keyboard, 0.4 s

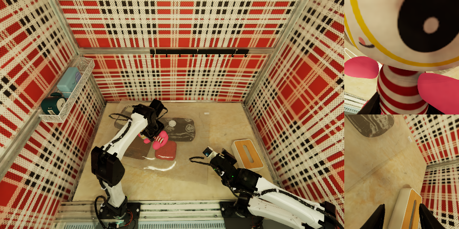R 262 739 337, 12 51 85, 54 -75 38, 47. L -79 720 434, 13 98 13, 63 -18 76, 53. Camera 912, 1 78 63, 100 -1 0

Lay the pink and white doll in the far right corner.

R> a47 f1 s1 i6 q5 l8 z4 L> d51 r5 w25 i3 q2 l6 x10
